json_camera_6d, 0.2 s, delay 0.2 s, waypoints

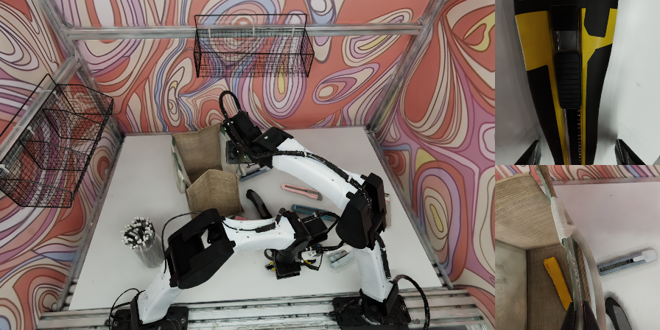R -32 -38 809, -27 -1 96, 96 -2 27, 7. L 104 310 789, -3 64 77, 20 76 -62, 63. Camera 827, 0 -62 -78
{"right": {"position": [-0.032, -0.038, 0.809], "rotation": [-0.015, -1.000, -0.019, 0.963, -0.019, 0.269], "gripper": 0.007}, "left": {"position": [0.104, 0.310, 0.789], "rotation": [0.979, -0.139, 0.147, 0.201, 0.759, -0.619], "gripper": 0.063}}

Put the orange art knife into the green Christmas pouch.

{"right": {"position": [-0.032, -0.038, 0.808], "rotation": [-0.013, -1.000, -0.016, 0.964, -0.017, 0.266], "gripper": 0.001}, "left": {"position": [0.104, 0.312, 0.796], "rotation": [0.979, -0.149, 0.138, 0.203, 0.758, -0.620], "gripper": 0.063}}
